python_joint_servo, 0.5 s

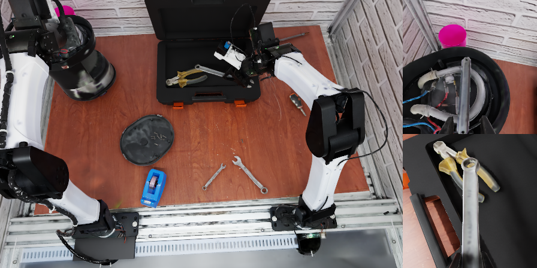R joints 15 119 95 -37 -29 -41, 468 -94 121, 28 58 -76, 89 -45 -1, 17. L joints 6 102 104 -42 -7 -6, 500 375 301, 74 20 -64, 26 -97 0, 25. Camera -21 19 856, 35 -2 -94, -4 -100 1
right.servo_j([0.262, 2.075, 1.657, -0.638, -0.509, -0.711])
right.gripper.move(0.017)
left.servo_j([0.103, 1.780, 1.819, -0.741, -0.130, -0.106])
left.gripper.move(0.025)

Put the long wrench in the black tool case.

right.servo_j([0.275, 2.346, 1.827, -0.316, -0.376, -0.387])
right.gripper.move(0.000)
left.gripper.move(0.024)
